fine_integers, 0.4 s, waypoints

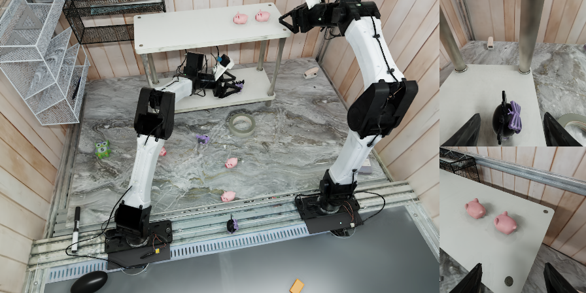R 476 -247 393, 78 49 -39, 54 -84 2, 66. L 501 -92 119, 3 -96 -28, -100 -4 3, 67. Camera -285 108 831, 57 -10 -81, -17 -99 0
47632,-24676,39308,-23009,-6918,-15317,6611,50108,-9211,11931,14537,-13699,10665,6672

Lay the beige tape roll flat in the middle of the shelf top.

38823,-18667,36623,-24459,-3733,-16395,6740,50452,-4484,14668,16107,-13281,12676,6694
